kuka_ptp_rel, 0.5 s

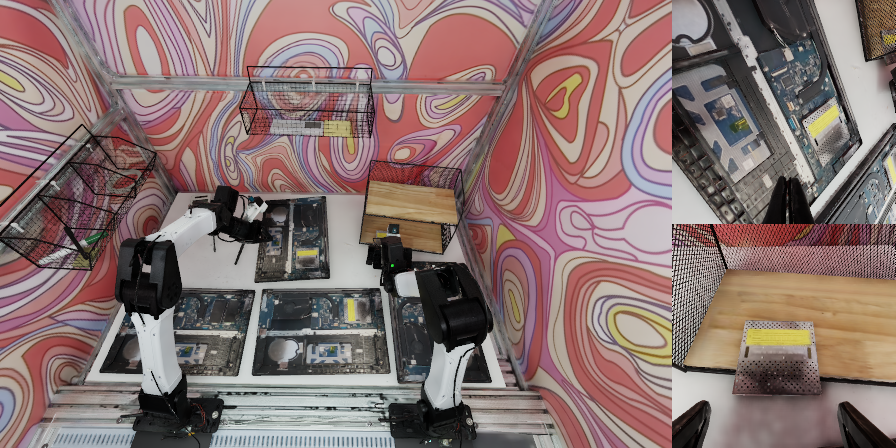R joints 13 111 49 25 13 10, 471 -238 39, 83 -7 -56, -8 -100 0, 93. L joints -6 123 97 -42 37 4, 476 155 87, 24 -62 -75, -34 -77 54, 0. Camera -85 -71 846, 64 1 -77, 2 -100 1

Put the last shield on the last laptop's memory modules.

R: PTP_REL {A1 -0.49, A2 2.27, A3 1.59, A4 0.85, A5 -0.33, A6 0.24}
R: GRIP(93.6)
L: PTP_REL {A1 0.09, A2 0.29, A3 0.43, A4 -0.33, A5 0.11, A6 0.03}
